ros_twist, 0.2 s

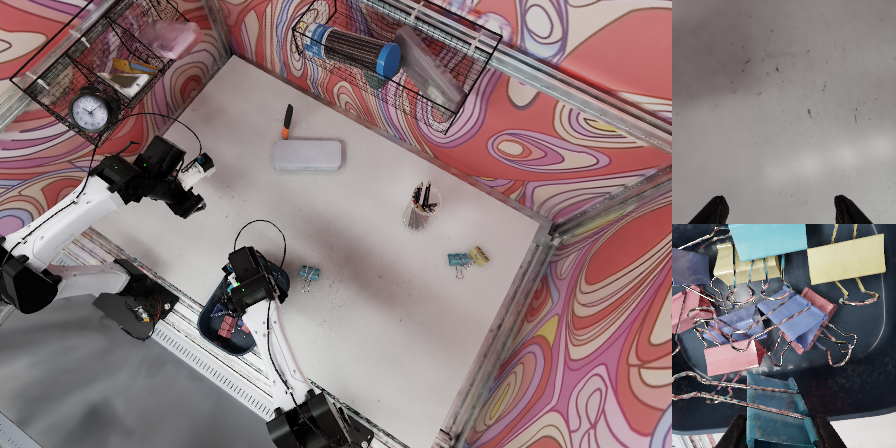R 140 -17 108, -9 13 -99, 97 -20 -12, 33. L 265 279 137, 27 -8 -96, -26 -97 1, 56. Camera 156 -215 1037, 26 16 -95, 53 -85 0

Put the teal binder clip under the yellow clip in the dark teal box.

right_twist: {linear: {x: -0.001, y: 0.000, z: -0.054}, angular: {x: 0.00, y: 0.03, z: 0.00}}
right_gripper: {position: 0.000}
left_twist: {linear: {x: 0.000, y: 0.000, z: 0.000}, angular: {x: 0.00, y: 0.00, z: 0.00}}
left_gripper: {position: 0.057}
